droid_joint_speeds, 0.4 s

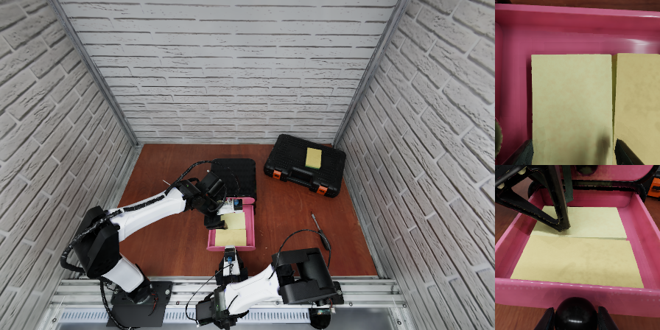R joints 100 106 57 -53 69 103, 105 -9 97, 93 9 -36, 10 -100 1, 31. L joints -42 93 69 -46 18 41, 230 21 119, 2 -44 -90, -100 -6 1, 63. Camera -116 -56 882, 63 -1 -78, 0 -100 1

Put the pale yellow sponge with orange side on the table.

[0.00, 0.00, 0.00, 0.01, 0.00, -0.01, 0.78, -0.01, 0.02, -0.03, 0.09, -0.02, -0.07, 0.32]
